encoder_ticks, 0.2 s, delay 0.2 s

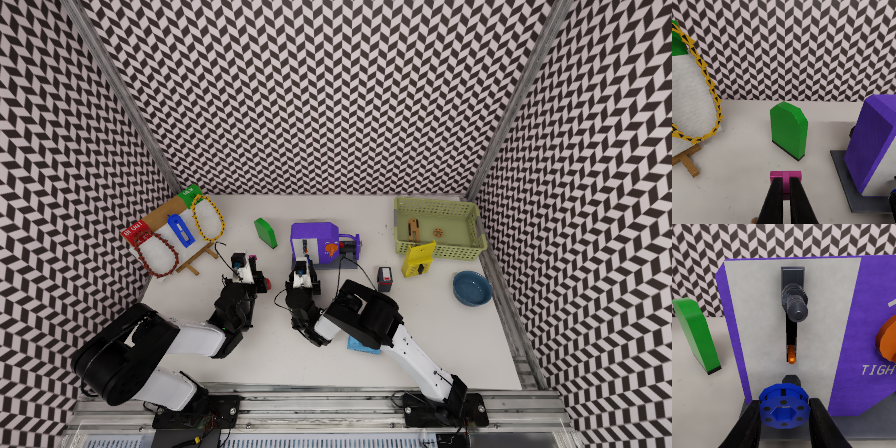R joints 59 139 65 69 57 4, 386 59 63, 100 3 -6, 2 -100 -1, 35. L joints -31 87 15 65 -33 -4, 352 203 142, 99 4 -11, 4 -100 0, 4. Camera -111 -40 878, 63 0 -78, -1 -100 0
2716,3624,2793,2836,2699,2094,35,1699,3036,2224,2783,1672,2007,4

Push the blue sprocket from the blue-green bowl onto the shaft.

2713,3617,2774,2845,2700,2096,24,1699,3036,2224,2783,1672,2007,0
